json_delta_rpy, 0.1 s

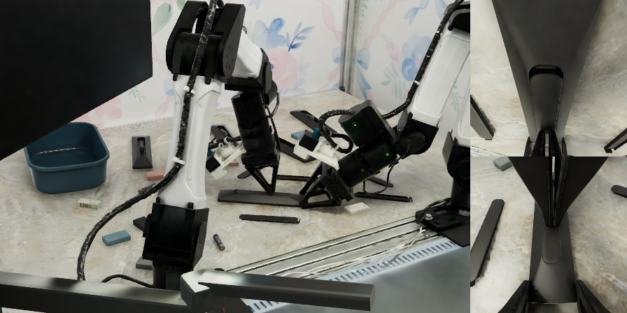R 180 -59 14, 46 64 -62, 81 -58 0, 44. L 223 0 34, -16 -21 -96, 82 -57 -2, 0. Camera -829 658 639, 80 -44 -40, -48 -88 1

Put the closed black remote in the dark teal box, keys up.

{"right": {"grip": 0.36}, "left": {"position": {"x": 2.1, "y": 3.8, "z": 7.1}, "rotation": {"roll": -2.0, "pitch": -2.9, "yaw": -0.1}}}
